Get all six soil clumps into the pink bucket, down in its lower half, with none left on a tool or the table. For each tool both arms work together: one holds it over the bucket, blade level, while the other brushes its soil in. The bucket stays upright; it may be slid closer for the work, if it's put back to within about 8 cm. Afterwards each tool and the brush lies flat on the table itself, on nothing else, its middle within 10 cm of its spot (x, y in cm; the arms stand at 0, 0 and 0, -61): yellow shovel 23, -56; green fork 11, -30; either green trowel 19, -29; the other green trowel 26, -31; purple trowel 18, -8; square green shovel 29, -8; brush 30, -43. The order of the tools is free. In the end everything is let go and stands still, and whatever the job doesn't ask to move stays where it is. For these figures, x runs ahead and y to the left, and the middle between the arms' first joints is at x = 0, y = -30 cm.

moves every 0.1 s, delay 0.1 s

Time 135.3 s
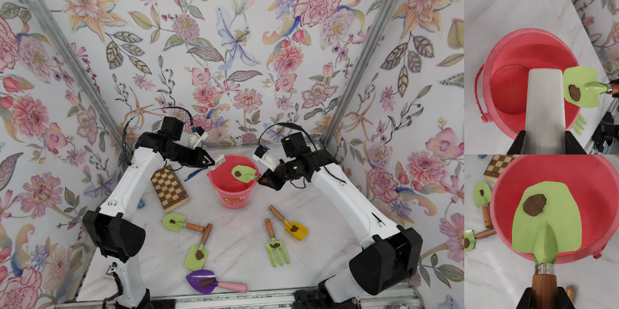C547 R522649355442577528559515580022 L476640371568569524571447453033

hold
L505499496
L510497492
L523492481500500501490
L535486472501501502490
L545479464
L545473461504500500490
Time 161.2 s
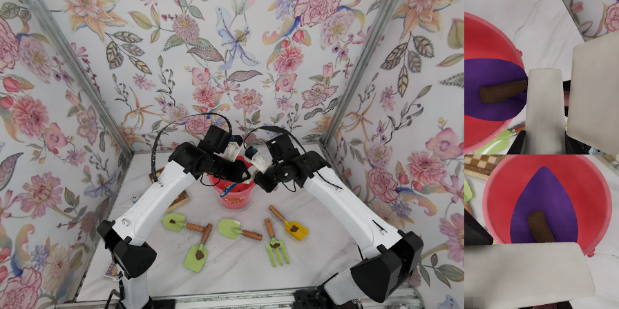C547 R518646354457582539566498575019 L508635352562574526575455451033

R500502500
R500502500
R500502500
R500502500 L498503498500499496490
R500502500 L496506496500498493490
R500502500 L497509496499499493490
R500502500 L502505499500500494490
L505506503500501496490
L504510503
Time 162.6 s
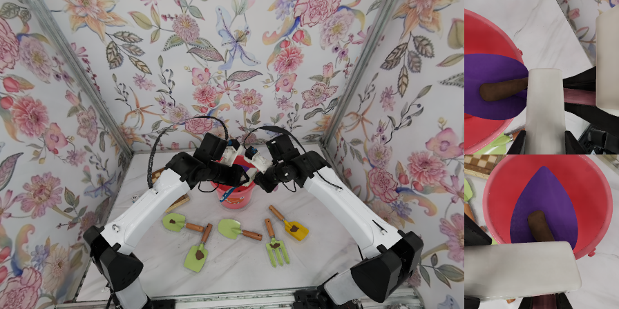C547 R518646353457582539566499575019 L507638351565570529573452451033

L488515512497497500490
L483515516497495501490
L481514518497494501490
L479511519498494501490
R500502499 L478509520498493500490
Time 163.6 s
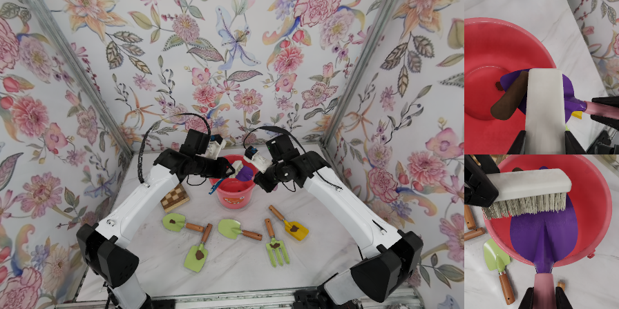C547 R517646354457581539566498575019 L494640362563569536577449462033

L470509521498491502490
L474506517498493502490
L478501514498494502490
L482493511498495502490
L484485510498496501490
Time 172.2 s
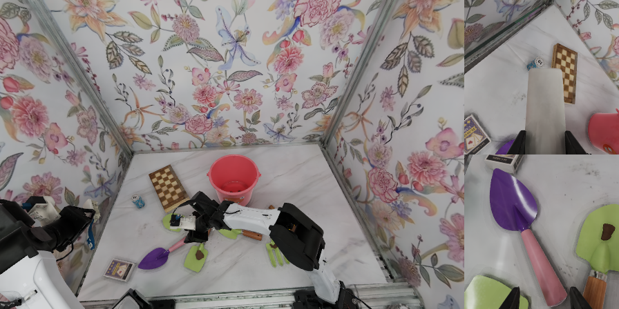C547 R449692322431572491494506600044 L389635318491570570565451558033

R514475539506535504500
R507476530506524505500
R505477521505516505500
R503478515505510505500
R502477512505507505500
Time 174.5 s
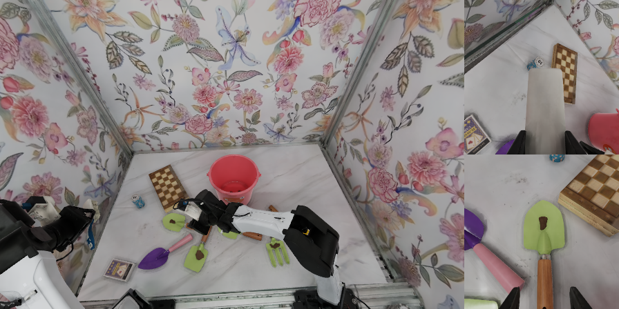C547 R453685334430569521529500596044 L389635318491570570565451558033

R491539504498499499492
R491535504
R491527503
R490519503
R489515503501499503500
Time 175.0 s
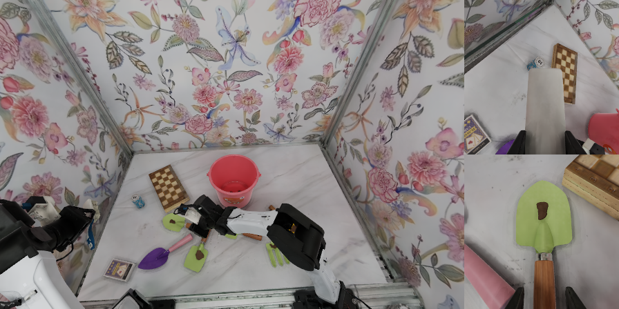C547 R451698335433571520529501596036 L389635318491570570565451558033

R490514502
R491513501
R492509500
R492508500
R492509500
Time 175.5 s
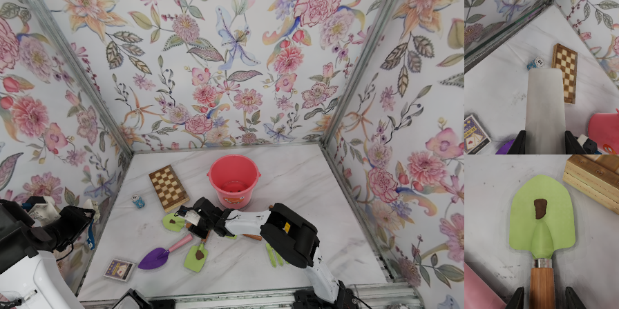C547 R450702336432570521529500596036 L389635318491570570565451558033

R492511500
R492510500
R492507500500499502492
R493503501500499502492
R494503500500499501495
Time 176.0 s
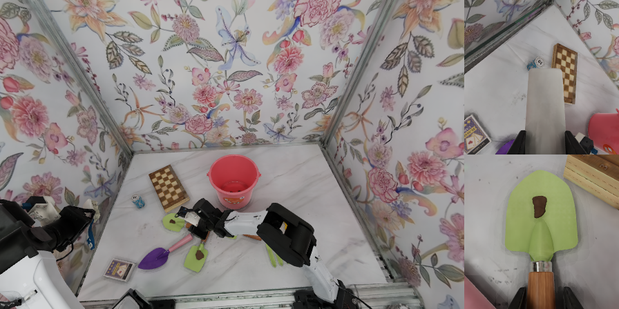C547 R449705336431570521529500596031 L389635318491570570565451558033

R495503500
R495503499
R495503499
R495503499499499500492
R497503499499500500492
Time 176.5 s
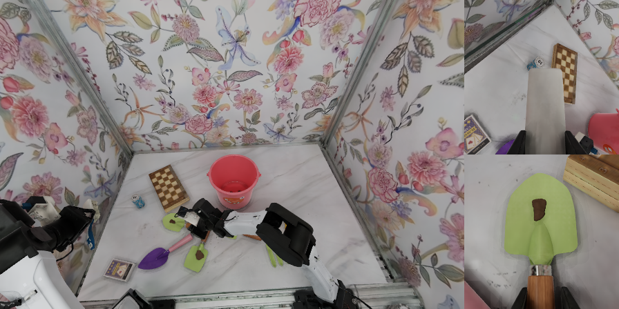C547 R448705337431569521529500596027 L389635318491570570565451558033

R499503499
R501503498
R501503498
R501503498
R501503498499500499479
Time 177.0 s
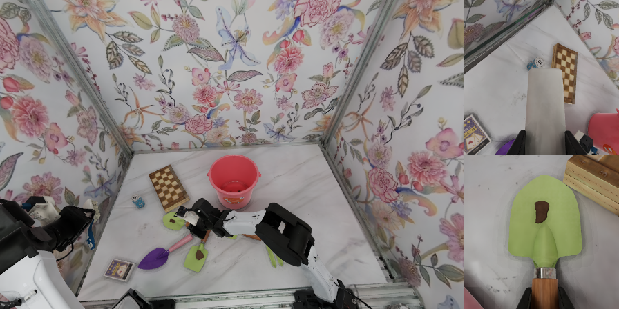C547 R447705337430569521529501596022 L389635318491570570565451558033

R501503498499500499479
R501503498499500499480
R501503498
R501503498
R501503499
R501503499
R501503499
R501503499
R502503499
R502503499
R502502499
R502502499
R502502498
R502502499
R502502499
R502502499
R502502499
R502497499
R502492499
R501480498 L506500501500502500490
R501468497 L513500503500505500490
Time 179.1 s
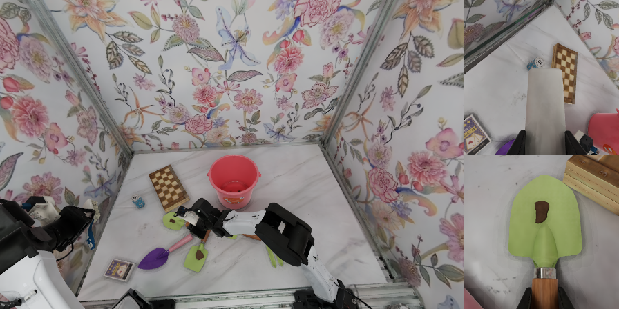C547 R447705337431569521529501596021 L389635318491570570565451558033

R505449492500501500490 L529500508499511500490
R508431488500502501490 L542500510499515499490
R512412489501505503490 L551500512498518499490
R514396494504507507490 L552500511498518499490
R520388502505508509490 L551501511497517499490
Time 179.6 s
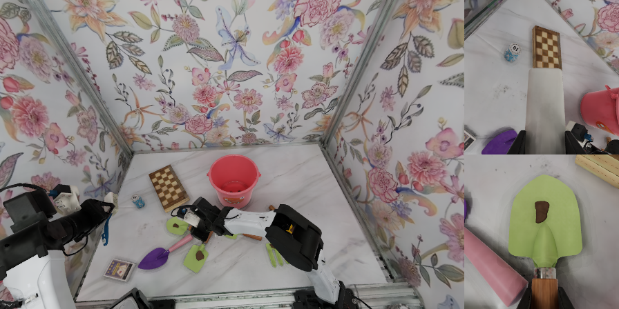C547 R454698330439578515530506595021 L404634323506571570576451542033

R525389507506509509490 L549500512497516500490
R533397511505509508490 L547499514498516500490
R541406515504509507490 L546499516498515500490
R550414520503510506490 L546500517498515500490
R553418521503510506490 L547499517498516501490
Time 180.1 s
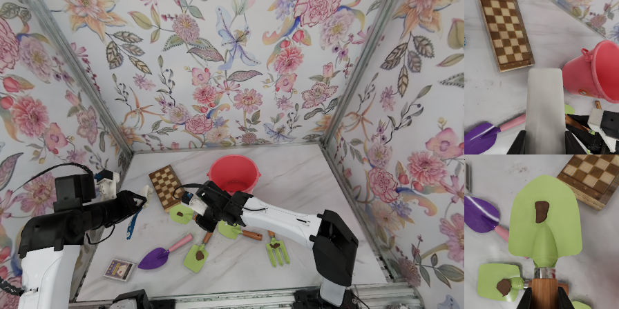C547 R465670330441578518538507592021 L427634329527573562585452519033

R556423520502509506490 L547498518499516501490
R557427519502507506490 L548498518499517501490
R561438520503506506490 L548499518499517501490
R563447521503506506490 L549499518499518501490
R564461521503505506490 L550500518499518501490
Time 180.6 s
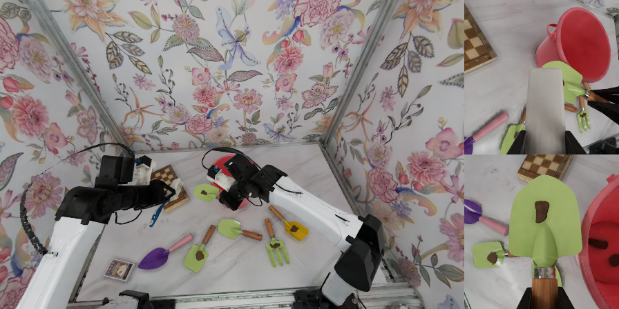C547 R489654341447582522552512584021 L448634336542575550588453497033

R562468522504505506490 L551499517499519501490
R552476520505503506490 L552499516500521501490
R542482517507502506490 L552500515500522501490
R527484510508500506490 L552501513499523501490
R517483507508498506490 L553503511498523501490
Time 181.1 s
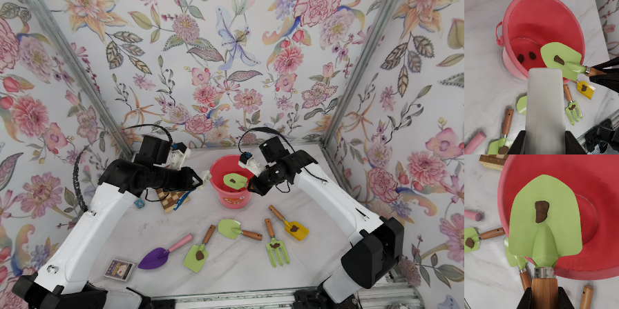C547 R513655351451585521563517576021 L470633345553576538585453475033

R506476504510497507490 L552505510497524502490
R500473504512497507490 L551507507496524503490
R498473504512498506490 L546510505495523503490
R499473504512498506490 L540513501495521504490
R498471505512498506490 L522518495494515504490
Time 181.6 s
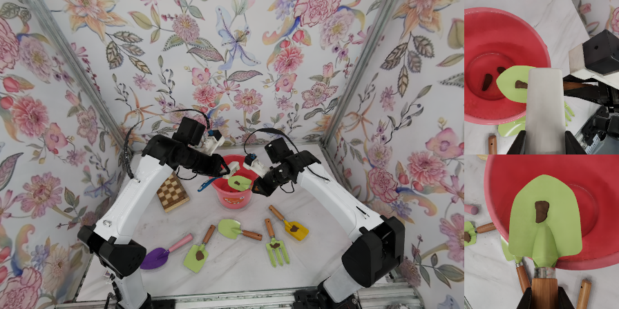C547 R516657351451585519562519576021 L492632355561575524575454452033

R498471505512499506490 L509521491494510504490
R497472506512499506490 L500519487493507503490
R498479506509499505490 L499514489494505502490
R499489506505500503490 L499510491495504502490
R499498505 L498509492496503502490
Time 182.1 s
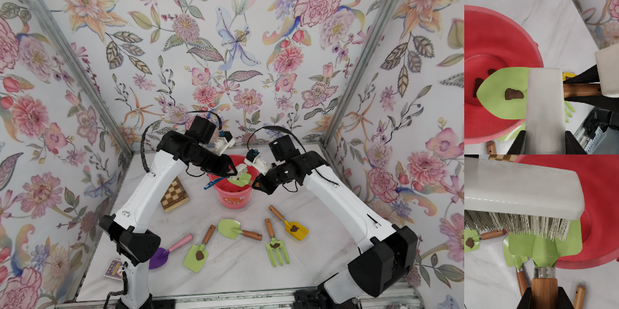C547 R516650351446580526560515578021 L497635355562577517571455446033

R499502503 L498508492496503502490
R499502502 L499508493496503501490
R500502501 L499507494496502501490
R500503501 L499506495497501501490
R500503501 L499504497
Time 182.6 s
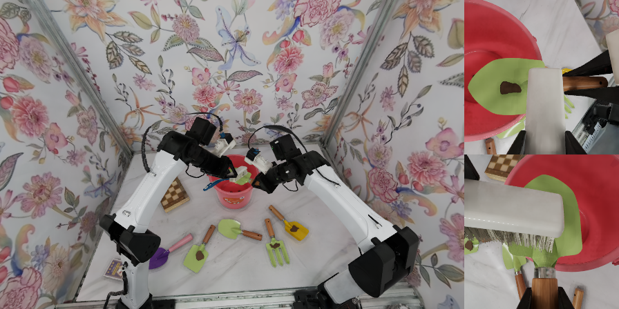C547 R516649352445579527560514579021 L497636354561578514570454446033

R500503501 L499503499
R500503501
R500502501 L500497500
L500497500
L500497500
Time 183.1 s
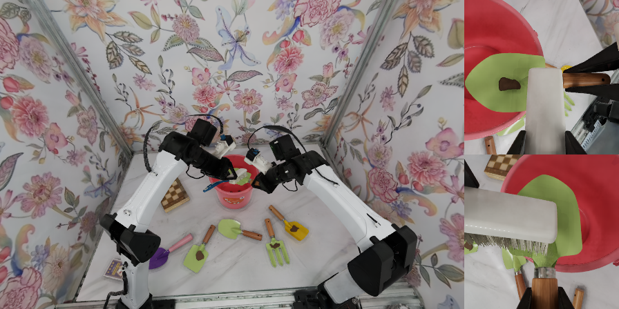C547 R516650352446580527560515578021 L496638353561579512570454446033

L500497500
L500497500
L500497500
L500497501
L500497500
L500497500
L500497500
L500497501
L500497501
L499503502500499496490
L499509503500498492490
L500513502500498492490
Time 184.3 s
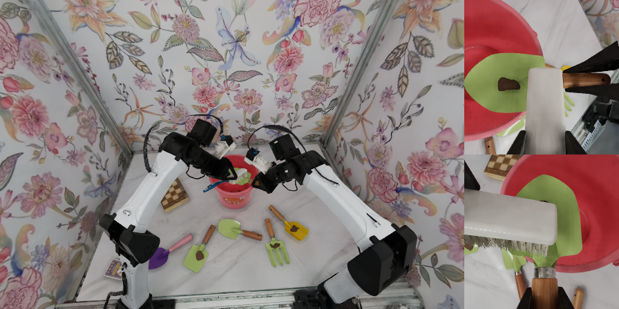C547 R515650352446580527560515578021 L496639352561578511570453446033

L501509507502498492490
L503504511503498494490
L503505510502498496490
L502505508
R499499500 L500506506
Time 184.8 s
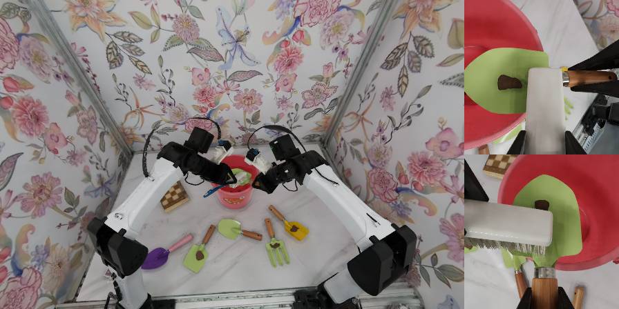C547 R516650352446580526561515578021 L497643352566574513568450446033

R499498501 L499504503
R499498501 L498504502
R499498501 L498503502
R499498501 L497503502
R499498501 L496503502
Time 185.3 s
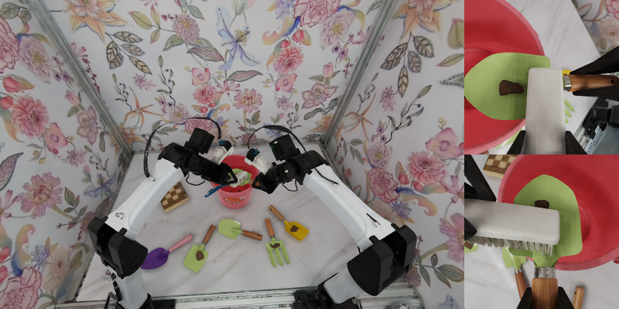C547 R516650352446580526561515578021 L497643353566574514567450446033

R499499501 L496503503
L494504504
L493505505498498500490
L492505506499497501490
L491507507499496501490
L490507508499496502490
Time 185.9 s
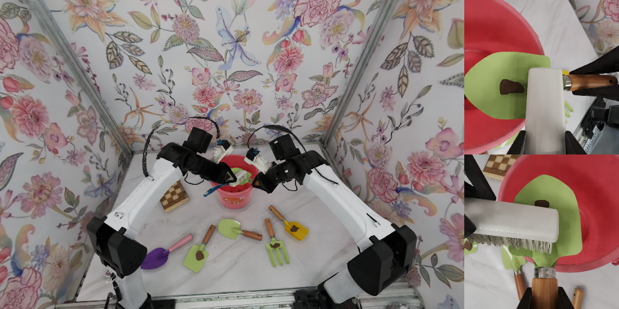C547 R516650352446580527561515578021 L496643354568572513566448446033

L488507510499495502490
L487507511499495503490
R500501498 L486508512499494503490
R501501497 L485508513499494504490
R501501497 L484508514499494504490
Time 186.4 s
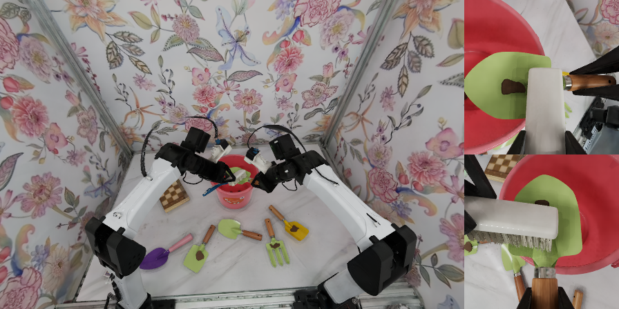C547 R515649353445579528560514578021 L495643355568571514566447447033

R501501498 L487507511499495503490
R501501498 L490506508499496503490
R501501498 L489507508499496502490
L488507509499496502490
L486508511498495502490
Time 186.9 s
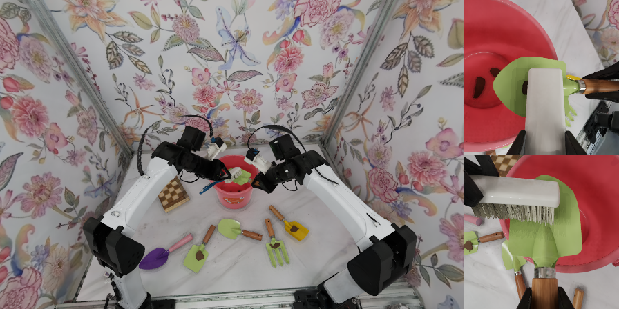C547 R515650352446580527560515578021 L491643358567572517569448450033

L485506512499494502490
L483507513499494502490
L482507514499494502490
L479508515499493502490
L478509516500493502490
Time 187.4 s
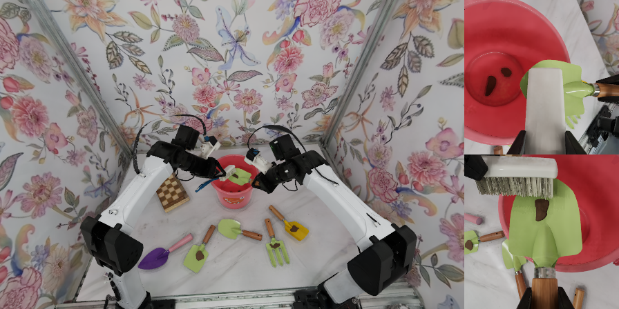C547 R516650352446580526560515578021 L486644361566572520572448454033

L477509516499493502490
L477508516499492502490
L478499515500493501490
L480494514500493502490
L483487512500494502490
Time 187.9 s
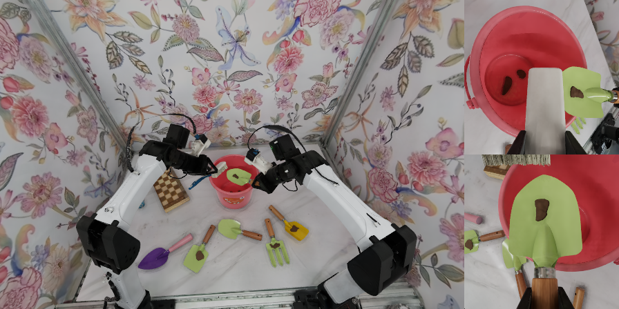C547 R516650352446580526560515578021 L478645366564573525575447461033

L486481510500495501490
L490491507498497502490
L492507505495497503490
L495518504493498503490
L496521505493498503490
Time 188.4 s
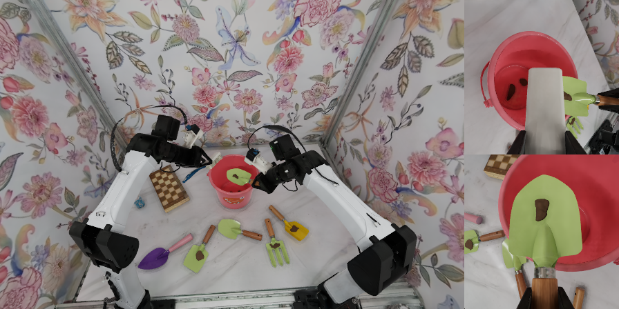C547 R516650352446580526560515578021 L474635367564570532576449460033

L497519506494498503490
L497518506495498503490
L497515505496498503490
L497508503498499502490
L498501501
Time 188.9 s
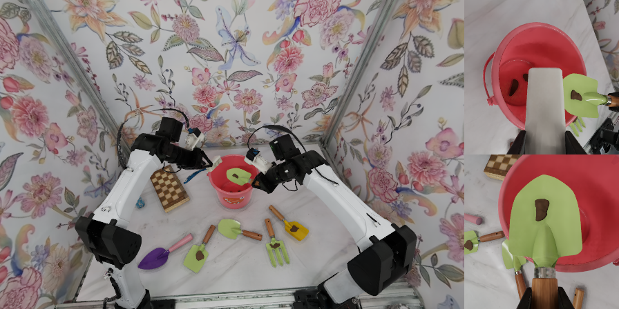C547 R516650352446580527560515578021 L474640368562573528578448464033

hold
hold
L501498501
hold
hold
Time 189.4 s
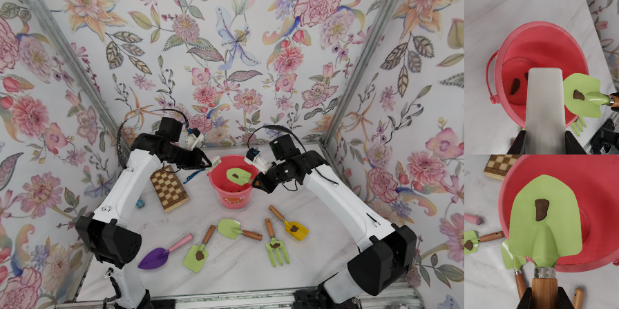C547 R516650352446580527560515578021 L473640369561574528578449465033

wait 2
L506498496500501500490
L510496492500503500490
L523490482500507501490
L534487473500510502490
L544487465499513503490
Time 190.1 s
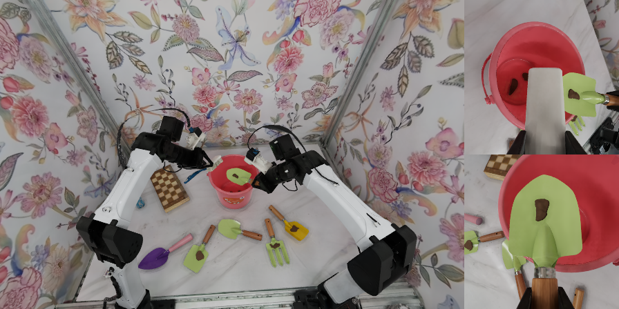C547 R516650352446580527560515578021 L476638367562574527577449462033

L545490462498514503490
L539498467497513504490
L533506472497512505490
L519514482497508504490
L509517489498505504490
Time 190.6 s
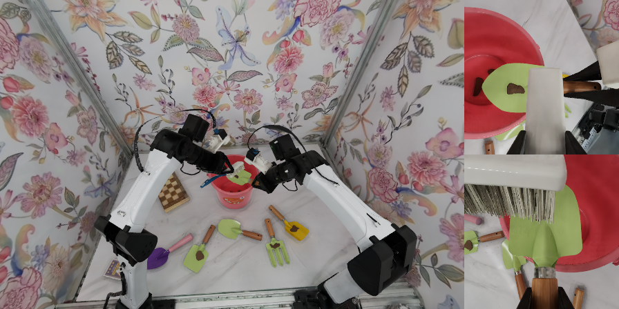C547 R516650352446580527561515578021 L495633356564575516570451448033

L501513495499503502490
L500505497
L502498498503502499490
L502495498504502499490
L501493498504502499490
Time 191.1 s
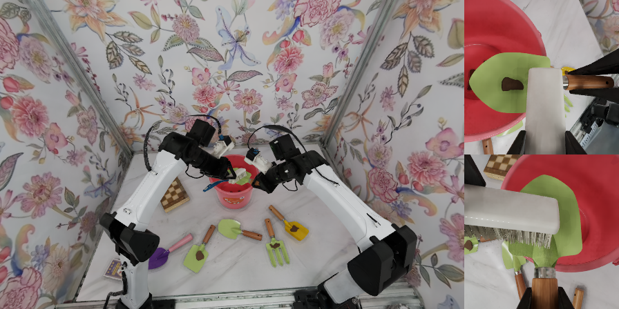C547 R516650352446580527561515578021 L496639354562578511571451449033

L501494497504502499490
L501494497503502499490
L501493497503501499490
L500492498
L500493498
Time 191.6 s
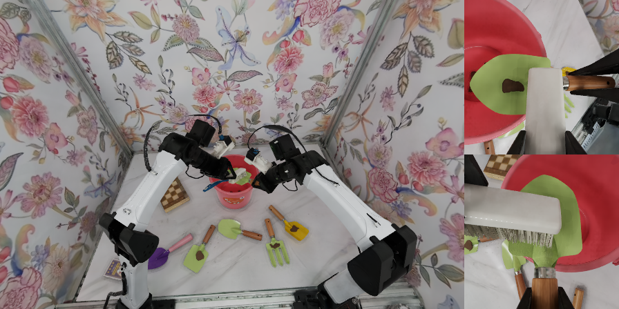C547 R516650352446580527561515578021 L496639354562577512570452448033

L500497498
hold
L500504500
L500503501
L500502501
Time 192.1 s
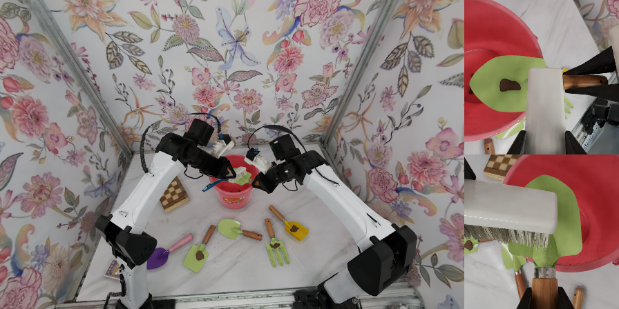C547 R516650352446580527561515578021 L496637354563577514570452447033

L500502501
L500502501
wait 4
L501506500498500498490
L501509500497500496490
L501511500497500495490
L502504499499500494490
L500498499501499494490
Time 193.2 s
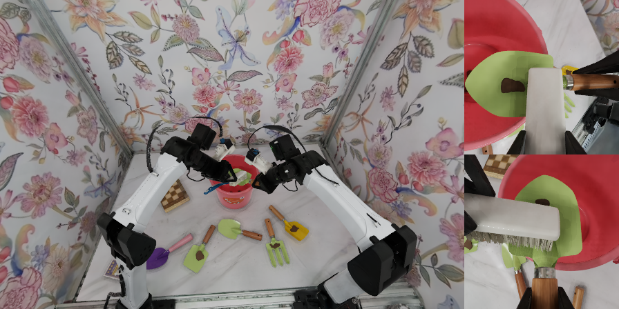C547 R516650352446580526561515578021 L497643354563577510569450448033

R499499501 L499500499500499496490
R499499501 L498502499499499497490
R499499501 L498504499498499497490
R498499501 L497505498498499498490
R498498501 L496504497498499499490
